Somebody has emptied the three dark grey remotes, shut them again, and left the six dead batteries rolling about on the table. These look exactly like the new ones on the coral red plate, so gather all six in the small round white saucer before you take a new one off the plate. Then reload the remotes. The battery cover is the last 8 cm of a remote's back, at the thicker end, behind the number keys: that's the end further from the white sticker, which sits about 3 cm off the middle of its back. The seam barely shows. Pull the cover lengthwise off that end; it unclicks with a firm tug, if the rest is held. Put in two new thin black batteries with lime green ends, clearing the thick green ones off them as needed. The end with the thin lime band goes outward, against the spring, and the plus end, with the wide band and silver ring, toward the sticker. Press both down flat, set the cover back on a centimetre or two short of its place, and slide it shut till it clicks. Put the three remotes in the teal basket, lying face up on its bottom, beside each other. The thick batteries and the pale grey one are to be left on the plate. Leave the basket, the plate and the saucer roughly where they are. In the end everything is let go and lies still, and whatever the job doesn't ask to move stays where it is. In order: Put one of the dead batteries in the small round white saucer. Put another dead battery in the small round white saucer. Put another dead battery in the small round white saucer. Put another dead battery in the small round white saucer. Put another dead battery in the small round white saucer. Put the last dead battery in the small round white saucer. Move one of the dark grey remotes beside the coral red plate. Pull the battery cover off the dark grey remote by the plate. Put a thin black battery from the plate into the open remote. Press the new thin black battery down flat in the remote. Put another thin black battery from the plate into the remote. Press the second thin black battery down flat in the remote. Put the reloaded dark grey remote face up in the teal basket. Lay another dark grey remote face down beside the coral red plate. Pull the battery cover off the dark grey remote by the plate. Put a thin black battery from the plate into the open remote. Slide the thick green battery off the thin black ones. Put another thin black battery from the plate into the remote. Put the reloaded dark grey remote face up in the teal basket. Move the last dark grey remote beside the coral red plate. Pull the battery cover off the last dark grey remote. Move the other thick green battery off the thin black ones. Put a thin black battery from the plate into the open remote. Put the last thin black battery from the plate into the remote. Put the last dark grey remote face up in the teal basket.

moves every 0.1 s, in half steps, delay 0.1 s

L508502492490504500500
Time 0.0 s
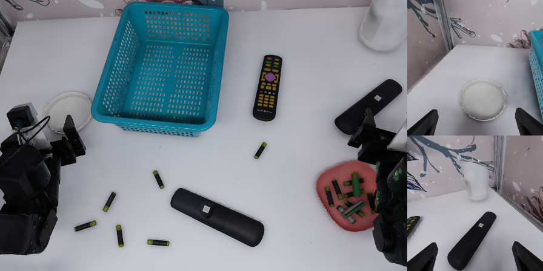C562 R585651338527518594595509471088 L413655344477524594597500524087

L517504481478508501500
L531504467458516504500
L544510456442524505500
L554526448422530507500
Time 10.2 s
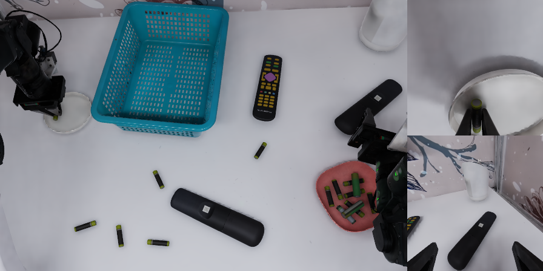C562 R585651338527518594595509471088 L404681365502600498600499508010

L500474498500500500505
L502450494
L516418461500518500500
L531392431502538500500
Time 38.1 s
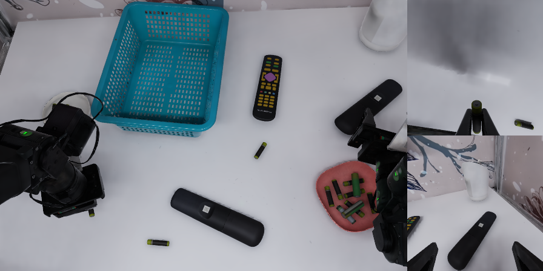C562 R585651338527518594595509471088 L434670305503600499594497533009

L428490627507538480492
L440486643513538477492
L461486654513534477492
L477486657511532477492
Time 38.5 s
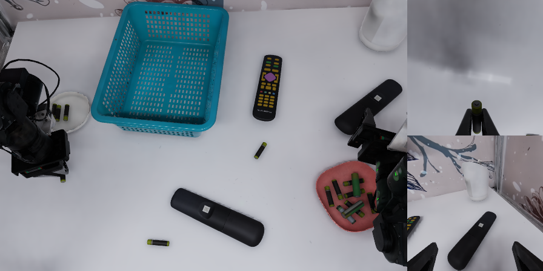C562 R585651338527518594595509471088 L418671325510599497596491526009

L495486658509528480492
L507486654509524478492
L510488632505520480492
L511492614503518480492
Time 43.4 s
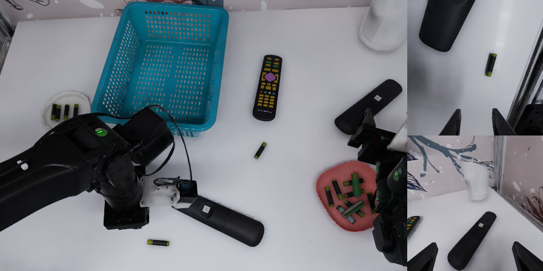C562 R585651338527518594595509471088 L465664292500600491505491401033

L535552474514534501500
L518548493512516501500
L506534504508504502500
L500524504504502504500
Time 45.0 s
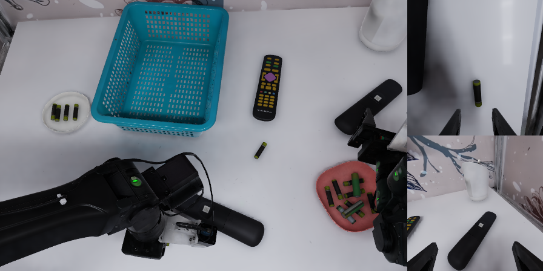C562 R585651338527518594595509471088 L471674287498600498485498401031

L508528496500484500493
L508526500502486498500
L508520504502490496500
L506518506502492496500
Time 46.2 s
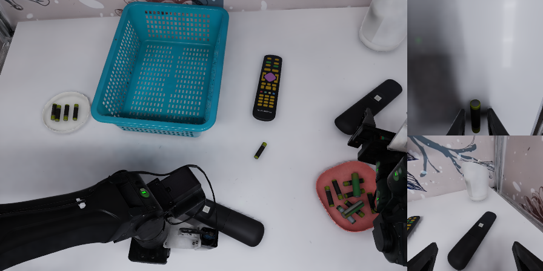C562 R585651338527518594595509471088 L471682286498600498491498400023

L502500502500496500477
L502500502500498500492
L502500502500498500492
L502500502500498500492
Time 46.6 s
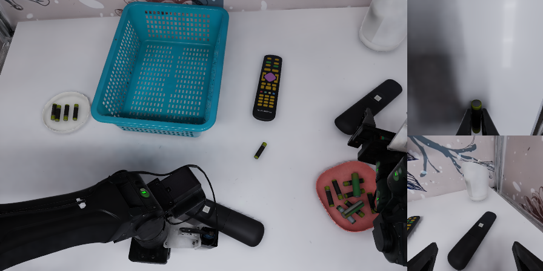C562 R585651338527518594595509471088 L471682286498600498492498400009

hold
hold
hold
hold
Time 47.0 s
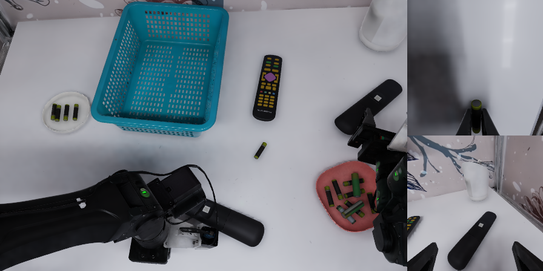C562 R585651338527518594595509471088 L471682286498600498492498400009

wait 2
L500474502
L500448502
L485410527498486496492
L468380547496470492492
L437374579492446490492
L420386590485434489492
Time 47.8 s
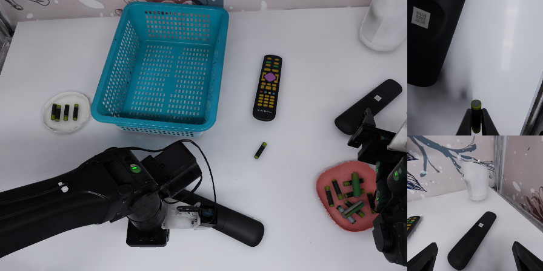C562 R585651338527518594595509471088 L470670294501600499504499400009

L408404592479428489492
L410412588475426487492
L416424590473424485492
L420432592473422483492
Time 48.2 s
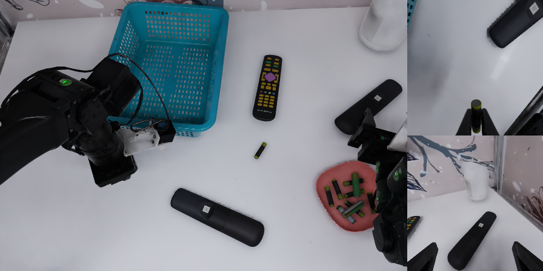C562 R585651338527518594595509471088 L456655316509600497545494411009

L422442596479420477492
L424450597485418473492
L424464601491414470492
L427472609493412468492
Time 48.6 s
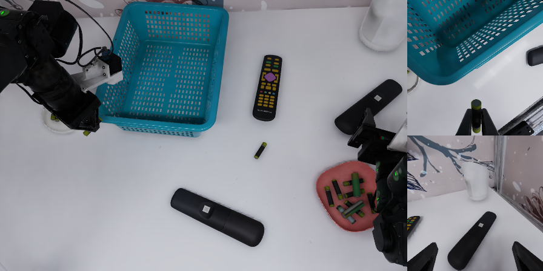C562 R585651338527518594595509471088 L440647337519598498578483440009

L429488617496408466492
L431500623498404466492
L448546602491422472492
L464582586485440479492
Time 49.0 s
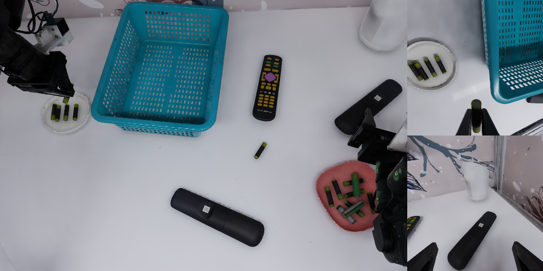C562 R585651338527518594595509471088 L425648357530595508595472484009

L486610551479466485492
L501618526480482491492
L508592510486492493492
L508572506492496494492
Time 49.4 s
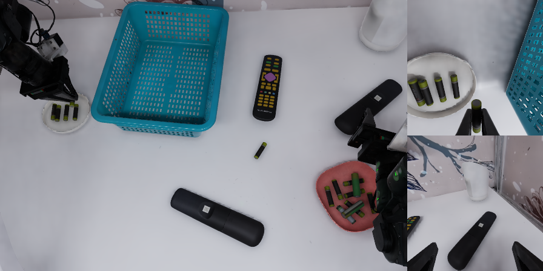C562 R585651338527518594595509471088 L420668365533594503594467507009

L508548504496500496492
L508536502
L510528500
L510524498
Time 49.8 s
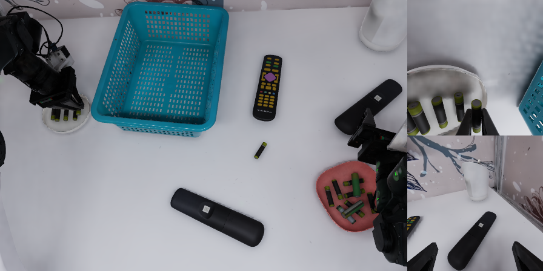C562 R585651338527518594595509471088 L420676365533594500594467509009

L510516498
L510510498
L510504496
L510504494
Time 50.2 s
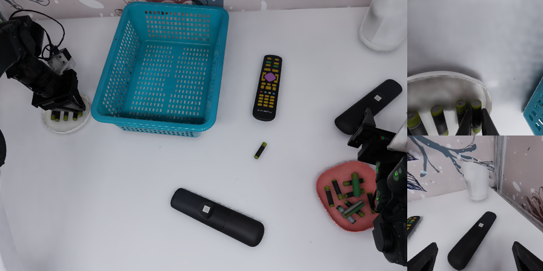C562 R585651338527518594595509471088 L420679366533594501594467509009

L510504492
L510504492
L510500494
L508498498
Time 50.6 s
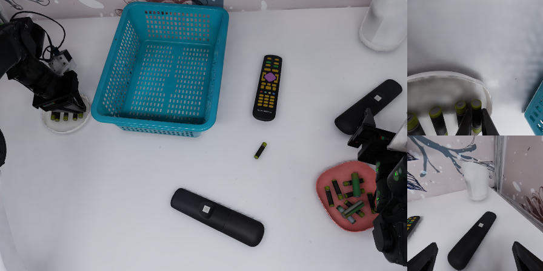C562 R585651338527518594595509471088 L420679365533594501594467509009

L506498498
L502498498
hold
hold
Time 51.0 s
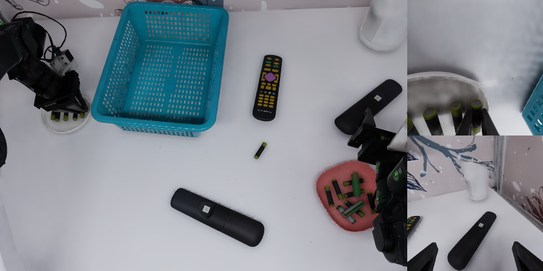C562 R585651338527518594595509471088 L421679365535594501593466509009

hold
L500498498500500500514
L500498498500500500508
L500472496502500500505
L500448496506500500500
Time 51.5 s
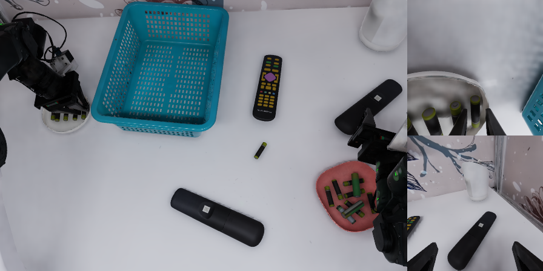C562 R585651338527518594595509471088 L422679365535594500593465509018

L502398494512500499500
L504350494522500499500
L516308489532500501500
L525290483538500500500
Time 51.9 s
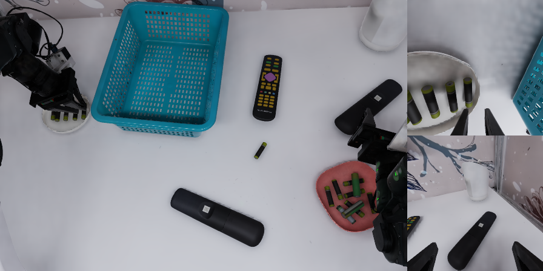C562 R585651338527518594595509471088 L422671363535593501593465509016

L550306462530506505518
L572332443520514507518
L597382422509520514510
L606418405503522518500
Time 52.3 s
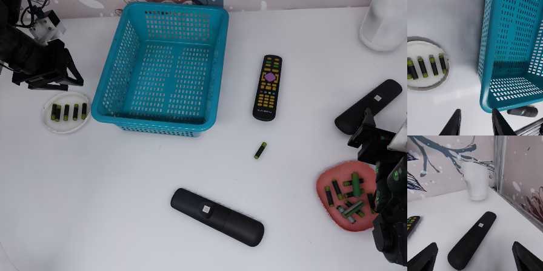C562 R585651338527518594595509471088 L431643357535593513594465497033

L614450399501522522500
L616472401499518524500
L621482423505516522500
L624486442509514522500
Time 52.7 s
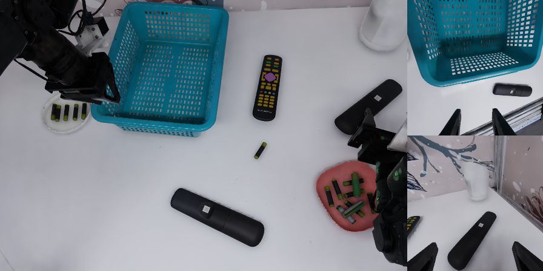C562 R585651338527518594595509471088 L455636341529596504594472480033

L629486466523510513500
L636482486534508504500
L645482514542506496500
L650480531546504492500
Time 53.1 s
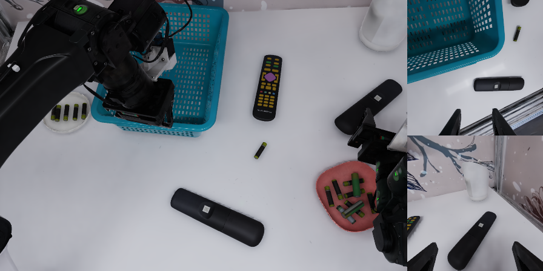C562 R585651338527518594595509471088 L479637329524597504591479465033

L656482549548504490500
L665484561548504488500
L665494565549506486500
L661502563551508484500
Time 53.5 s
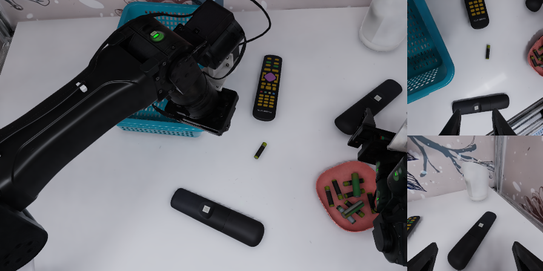C562 R585651338527518594595509471088 L505638330528594517586483452033

L625546555532504499500
L592582552515498513500
L550614546501494522500
L513634531491492528500
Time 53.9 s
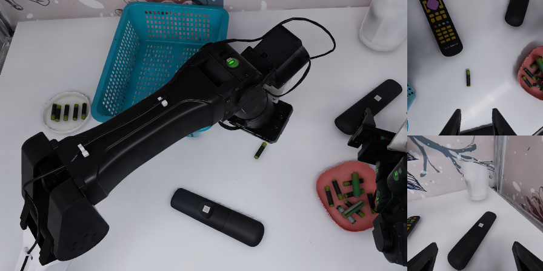C562 R585651338527518594595509471088 L526650334529593523582488444033

L489620519489492529500
L491594518493492522500
L495558522499492516500
L495536522501492512500
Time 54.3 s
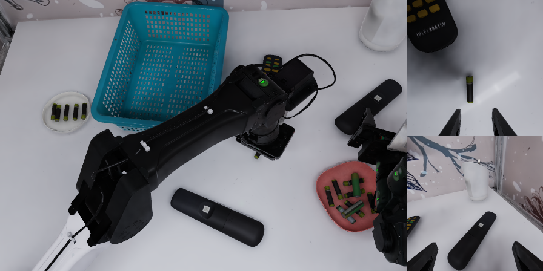C562 R585651338527518594595509471088 L526672334514598513584495445033

L497512522504494506500
L493502520506494504500
L491494518508494504500
L493494520508494502500
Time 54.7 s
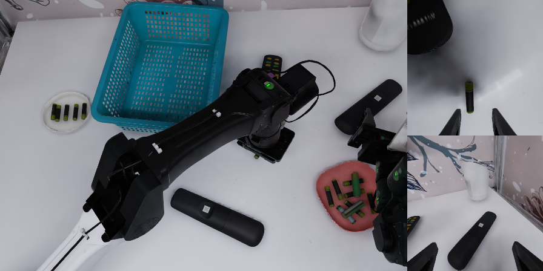C562 R585651338527518594595509471088 L526676334511599510584497445033

L495494522508494502500
L495494522510494502500
L497494520508494500500
L497496516506494500500
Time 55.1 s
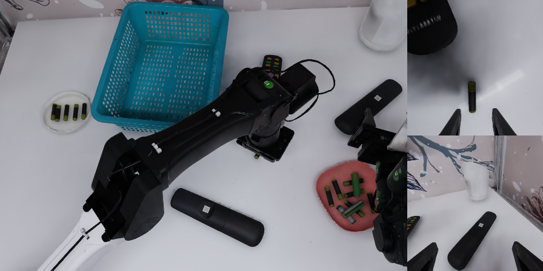C562 R585651338527518594595509471088 L525675335510599512584498446033

L500496510
L502496506
L504498502
L504498502
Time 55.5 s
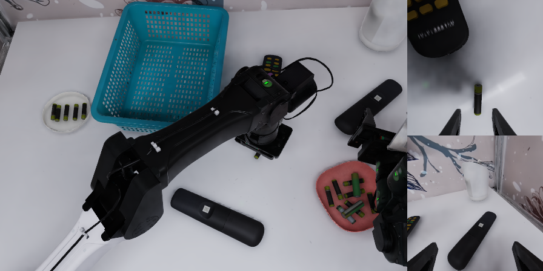C562 R585651338527518594595509471088 L525675337509599514586500448033

L504498500
hold
hold
L504506502500504500489
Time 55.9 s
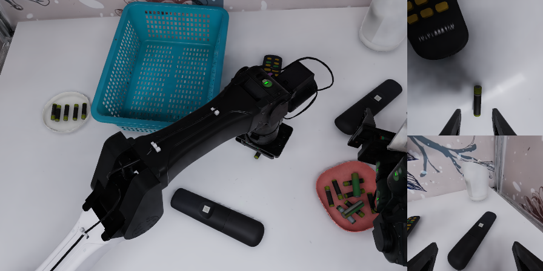C562 R585651338527518594595509471088 L525675337509598515586500448033

L508514504500506500489
L508516504500506500493
L504524502
L500528498
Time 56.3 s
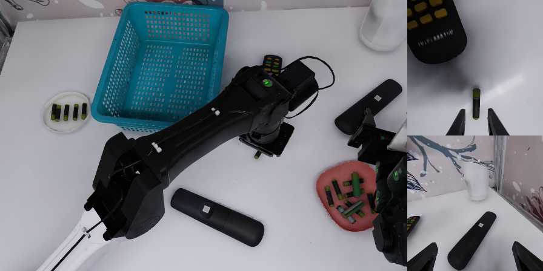C562 R585651338527518594595509471088 L526676338510598515586499448023

L500528498
L498532496498506502500
L500524498
L500518498
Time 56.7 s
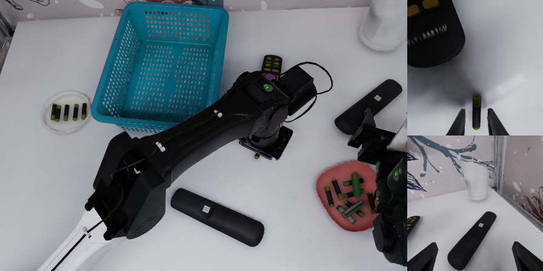C562 R585651338527518594595509471088 L526680337510598515585500448023

L500510498
hold
hold
hold
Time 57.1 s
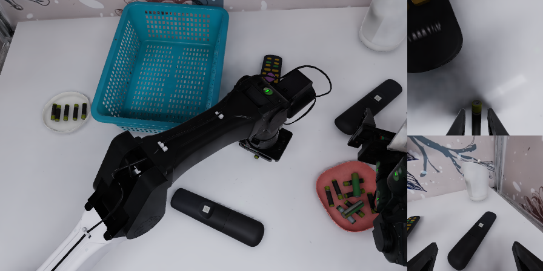C562 R585651338527518594595509471088 L526681338510598515585499448023

L498500496
L498500496
L498500496
L498500496
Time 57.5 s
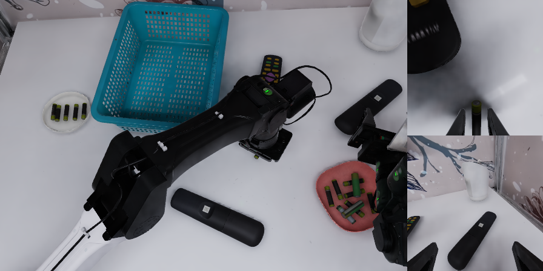C562 R585651338527518594595509471088 L526681338510598515584500446023

L498500496
hold
hold
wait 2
L498500498498498502477
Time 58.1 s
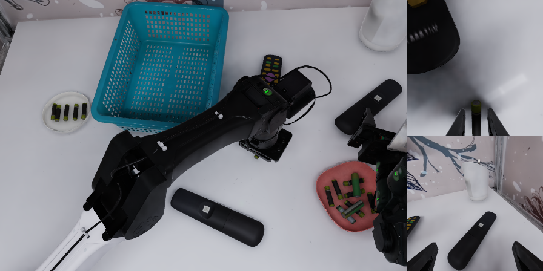C562 R585651338527518594595509471088 L526681338510598516584500446023

L498500498498498502477
L500500500498498502492
L502500502500498500492
L504500504502500498492
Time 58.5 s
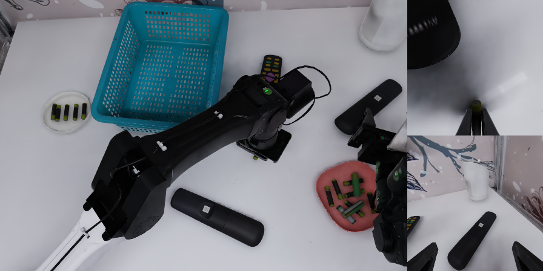C562 R585651338527518594595509471088 L525681337509599514584500446009

L504508504
L504508504
L504506504
L502504502
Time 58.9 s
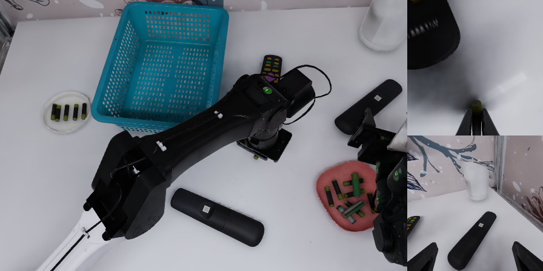C562 R585651338527518594595509471088 L526681337510598514584499446009

L500506500
L500504500
hold
hold
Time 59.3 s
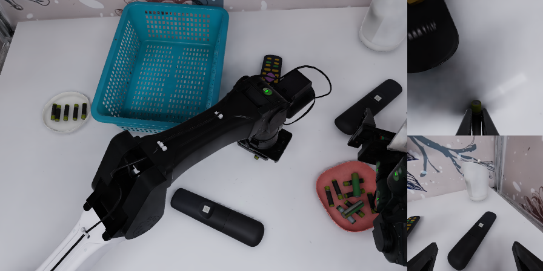C562 R585651338527518594595509471088 L526681337510598515584499446009

hold
L498476500502500498492
L496452500504500496492
L486406499508500490492
L474360499513500485492
L452320500519498477492
L438298507525498469492
